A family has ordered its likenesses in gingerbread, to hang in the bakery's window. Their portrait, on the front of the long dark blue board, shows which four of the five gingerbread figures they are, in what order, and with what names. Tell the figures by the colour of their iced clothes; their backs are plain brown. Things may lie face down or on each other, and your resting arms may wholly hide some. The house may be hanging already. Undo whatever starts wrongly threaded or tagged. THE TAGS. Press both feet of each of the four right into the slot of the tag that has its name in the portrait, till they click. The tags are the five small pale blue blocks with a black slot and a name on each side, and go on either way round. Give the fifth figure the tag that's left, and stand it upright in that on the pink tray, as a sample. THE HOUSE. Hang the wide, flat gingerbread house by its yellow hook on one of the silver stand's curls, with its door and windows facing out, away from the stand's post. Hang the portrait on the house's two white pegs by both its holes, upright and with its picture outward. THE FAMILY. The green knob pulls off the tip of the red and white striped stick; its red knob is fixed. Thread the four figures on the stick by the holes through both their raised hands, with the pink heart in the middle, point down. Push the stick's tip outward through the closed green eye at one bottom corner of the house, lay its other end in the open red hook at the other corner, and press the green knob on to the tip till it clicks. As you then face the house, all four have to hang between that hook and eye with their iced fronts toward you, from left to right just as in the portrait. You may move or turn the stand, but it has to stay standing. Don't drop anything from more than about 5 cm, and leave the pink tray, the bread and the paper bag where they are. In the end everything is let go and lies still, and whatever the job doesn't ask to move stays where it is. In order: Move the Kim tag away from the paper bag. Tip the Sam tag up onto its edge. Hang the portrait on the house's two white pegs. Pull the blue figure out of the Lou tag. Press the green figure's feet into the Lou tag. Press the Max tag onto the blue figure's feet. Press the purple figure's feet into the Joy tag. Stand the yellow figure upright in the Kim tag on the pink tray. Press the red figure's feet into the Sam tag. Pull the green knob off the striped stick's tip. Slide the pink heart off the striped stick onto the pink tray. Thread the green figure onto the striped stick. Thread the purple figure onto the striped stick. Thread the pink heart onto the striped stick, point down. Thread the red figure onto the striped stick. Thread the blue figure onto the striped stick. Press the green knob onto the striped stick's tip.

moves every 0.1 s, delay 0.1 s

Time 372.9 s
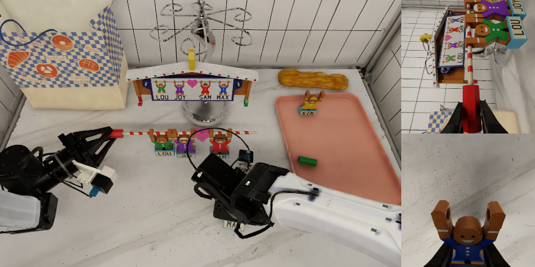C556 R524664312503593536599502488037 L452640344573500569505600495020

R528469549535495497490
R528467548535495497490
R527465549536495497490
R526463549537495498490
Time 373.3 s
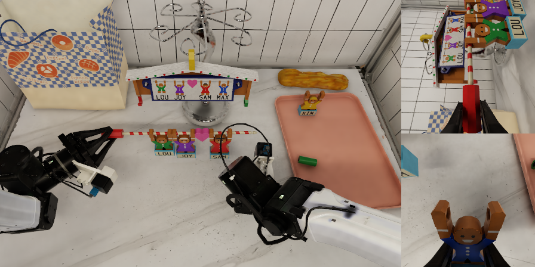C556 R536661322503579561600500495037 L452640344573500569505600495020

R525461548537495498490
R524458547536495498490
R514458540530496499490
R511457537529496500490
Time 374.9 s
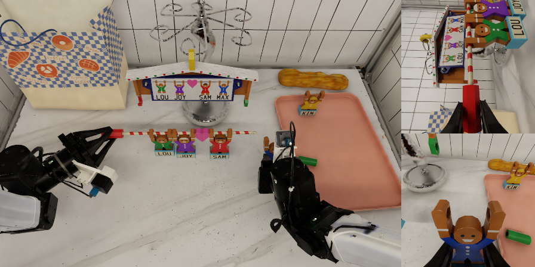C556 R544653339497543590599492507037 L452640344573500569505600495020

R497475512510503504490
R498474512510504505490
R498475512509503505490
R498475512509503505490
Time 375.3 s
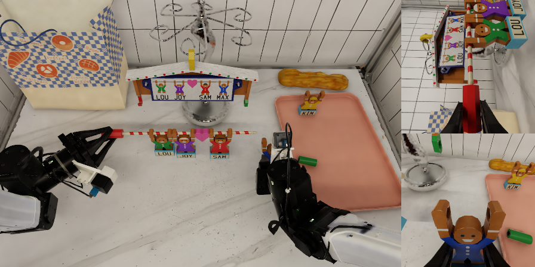C556 R544653339498543590599492506037 L452640344573500569505600495020

R498475512509503505490
R499477510508503504490
R500484507506502503490
R501492503503501502490
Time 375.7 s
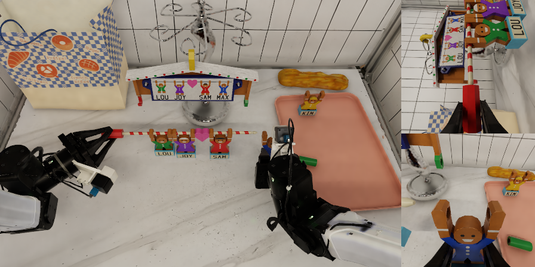C556 R543648342498537593600495504037 L452640344573500569505600495020

R501496501
hold
hold
hold
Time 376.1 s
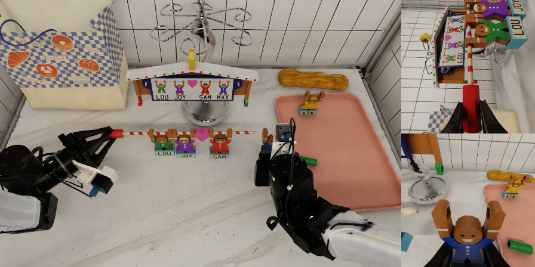C556 R543647342498535593600496503037 L452640344573500569505600495020

R497498499
R494498499500500499490
R493498500
R493499500
R494503499
R497507499498500497490
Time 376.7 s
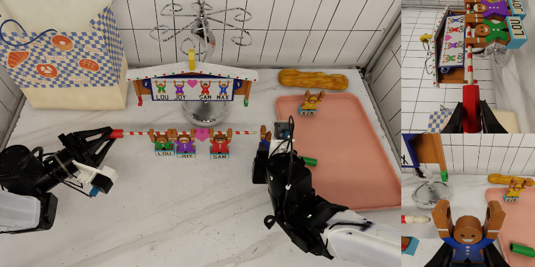C556 R541644343498533594600497503037 L452640344573500569505600495020

R499509498497500497490
R500510499496500497490
R500510499497500497490
R500510499497500497490
R500510498497500497490
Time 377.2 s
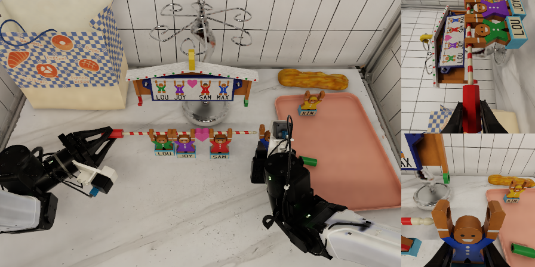C556 R541644343498533595600497503037 L452640344573500569505600495020

R500508498497500497490
R500506499498500498490
R500504499
R500502500
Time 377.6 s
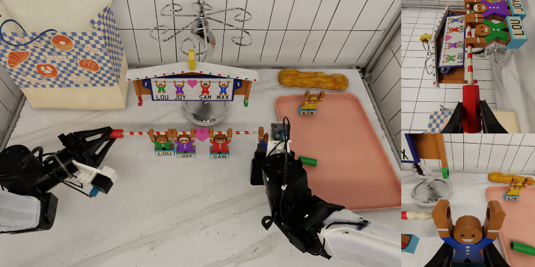C556 R541646342499535594600495503037 L452640344573500569505600495020

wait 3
R499499500
R498500500
R495500499
R493500499
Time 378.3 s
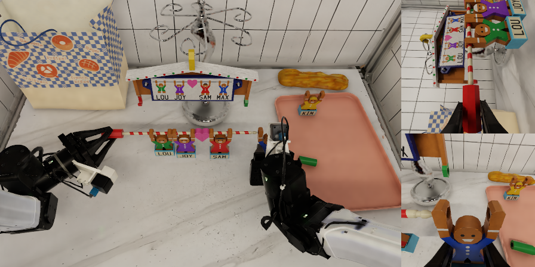C556 R540646342499535594600494503037 L452640344573500569505600495020

R490501499
R488501500
R485501500
R483501500
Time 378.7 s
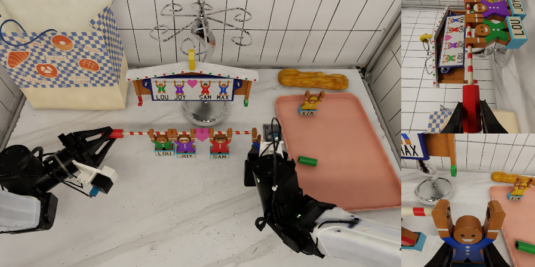C556 R536646342498535594600493504037 L452640344573500569505600495020

R484501500
R483501500
R482502500
R480502500
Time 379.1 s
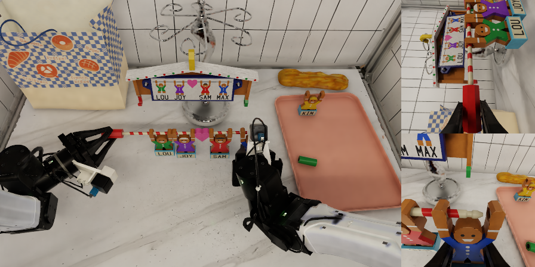C556 R529646342498535594600493505037 L452640344573500569505600495020

R479502500
R482502500
R485502500
R488502500
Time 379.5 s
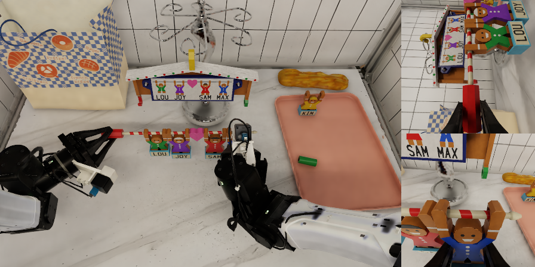C556 R522647342498535594600493504037 L452640344573500569505600495020

R491502499
R492502499
R492502499
R491501500
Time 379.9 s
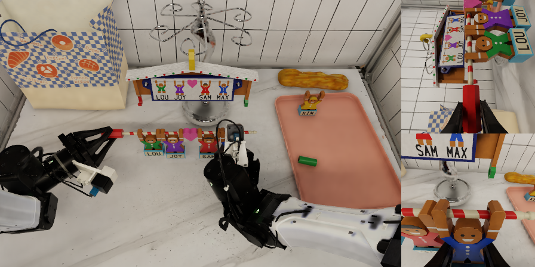C556 R519647342499535594600493503037 L452640344573500569505600495020

R490501500
R493501500
R496501499
hold
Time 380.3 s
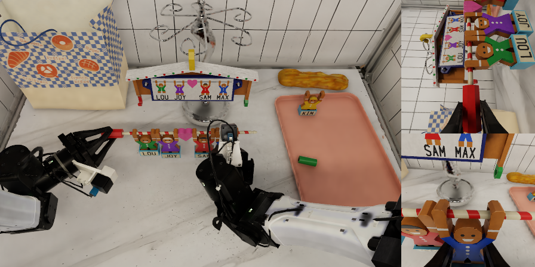C556 R516647342499535594600493503037 L452639344572500569505600495020

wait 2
R499501500499500500514
R499501500499500500514
R499501500499500500513
R501503499
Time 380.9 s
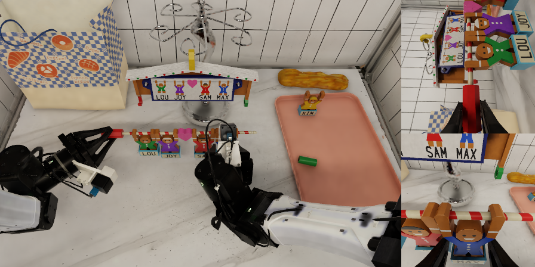C556 R516646342499535594600494503049 L452639344573500569505600495020

R502504499
R502503499
R501499495
R501495491
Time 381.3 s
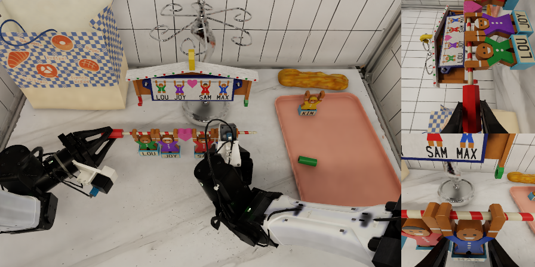C556 R516647342499535594600494503049 L452639344573500569505600495020

R501487483
R502478477
R511477480500497501500
R521484486499493500500
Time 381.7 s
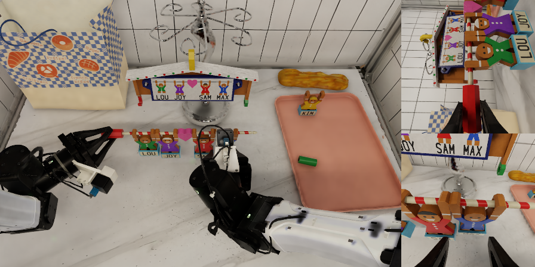C556 R514645337497537593600493506049 L452639344573500569505600495020

R533499494497486497500
R537510501494480494500
R534511505494474494500
R525507506495469496500
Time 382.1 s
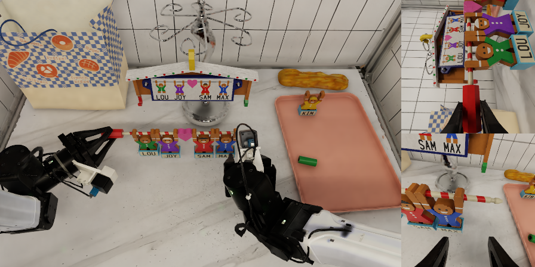C556 R529646336491543590598490515049 L452640344573500569505600495020

R520505504496466497500
R517505503497464497500
R516506501497463497500
R515507498497462497500
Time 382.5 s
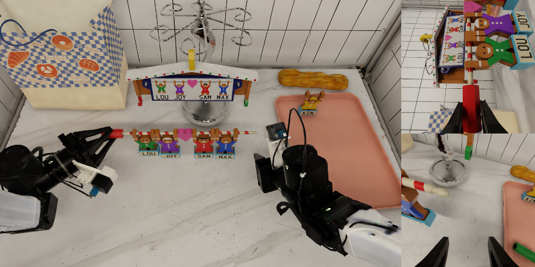C556 R543649340474550582593489536049 L452640344573500569505600495020

R515509495496461497500
R514510494496460497500
R514509496496460497500
R515508495496460498500
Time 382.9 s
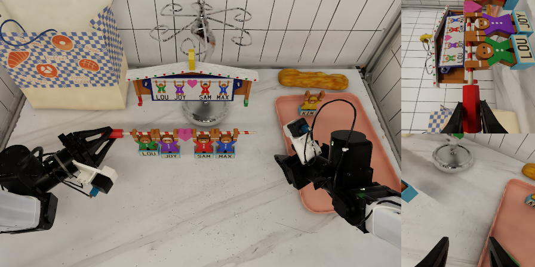C556 R555654343456558569580490560049 L452640344573500569505600495020

R516508493496461498496
R518509490495462499500
R519510488494463500500
R518510486494465501500
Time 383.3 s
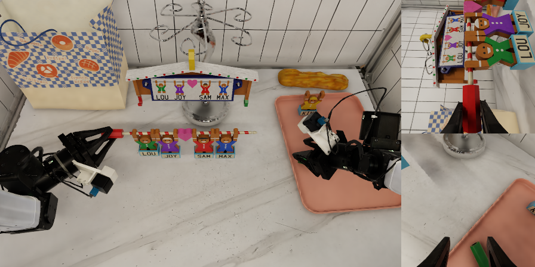C556 R564657346444564553562490578046 L452640344573500569505600495020

R508506482495472503500
R504504479495476504500
R502502480495479505500
R505501486496482505500
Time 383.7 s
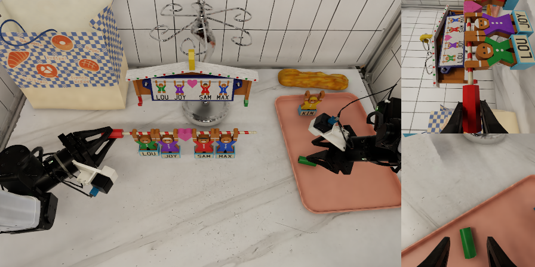C556 R572661346436569533539493592046 L452640344573500569505600495020

R506500488497485505500
R502499486496488506500
R498497486497491506500
R498497488497493506500
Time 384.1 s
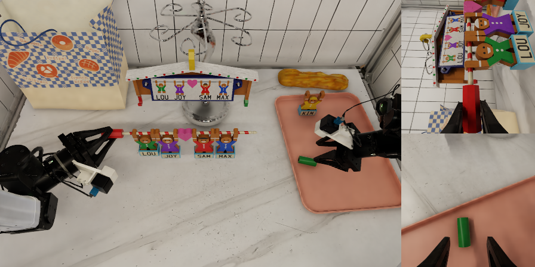C556 R576662347434571525529493596046 L452640344573500569505600495020

R499497489497493506500
R502498492496494506500
R503499492496494506500
R501499490496495505500
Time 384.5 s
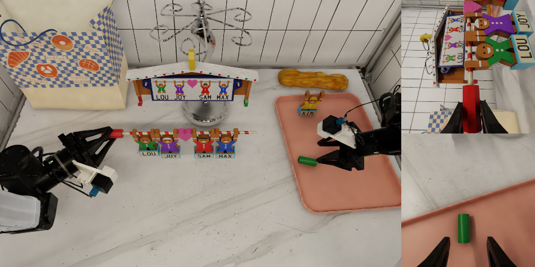C556 R577663347433571520523494597046 L452640344573500569505600495020

R499498489496496505500
R497497489496497505500
R497497490496498505500
R497497490497499505500
